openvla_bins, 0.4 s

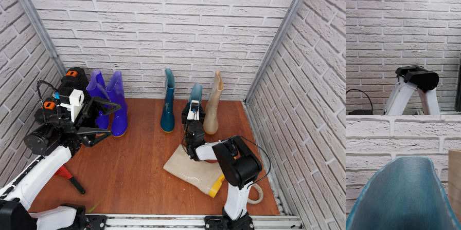R 104 -43 873, 13 -84 53, 99 10 -9, 61. L -171 11 497, 98 -9 -19, -6 74 -66, 93. Camera 868, 4 -64 -77

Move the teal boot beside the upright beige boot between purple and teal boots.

130 109 103 118 123 116 55 128 128 128 128 128 128 251
